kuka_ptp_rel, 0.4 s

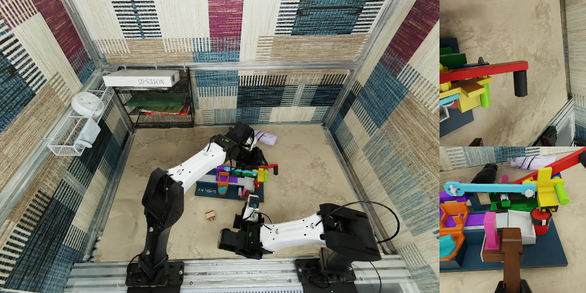R joints 80 100 51 -29 70 84, 209 -39 105, 93 -10 -34, -14 -98 -10, 12. L joints -42 115 103 -42 28 -41, 340 -95 189, 8 -70 -71, -20 -71 68, 42. Camera -109 69 863, 63 0 -78, -2 -100 -1

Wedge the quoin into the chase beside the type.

R: PTP_REL {A1 0.40, A2 0.90, A3 -0.13, A4 -0.30, A5 0.39, A6 0.19}
R: GRIP(0.0)
L: PTP_REL {A1 -1.79, A2 0.64, A3 -1.21, A4 4.14, A5 -2.31, A6 -4.56}
